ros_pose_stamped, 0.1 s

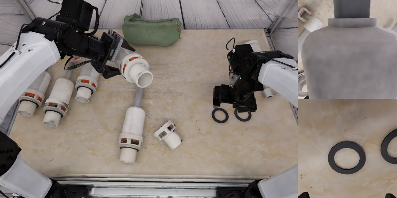R 296 -265 84, -1 0 -100, -18 -98 0, 79. L 390 87 224, 25 -67 -70, 58 -48 66, 72. Camera 5 1 695, 47 2 -88, 1 -100 -1
right_pose: {position: {x: 0.2959, y: -0.2649, z: 0.0842}, orientation: {x: 0.996, y: -0.090, z: -0.006, w: 0.002}}
right_gripper: {position: 0.0786}
left_pose: {position: {x: 0.3899, y: 0.0870, z: 0.2243}, orientation: {x: 0.859, y: 0.333, z: -0.005, w: 0.388}}
left_gripper: {position: 0.0717}

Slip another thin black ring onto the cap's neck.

right_pose: {position: {x: 0.3084, y: -0.2636, z: 0.0470}, orientation: {x: 0.996, y: -0.090, z: 0.015, w: -0.007}}
right_gripper: {position: 0.0780}
left_pose: {position: {x: 0.3898, y: 0.0869, z: 0.2243}, orientation: {x: 0.859, y: 0.333, z: -0.005, w: 0.388}}
left_gripper: {position: 0.0542}
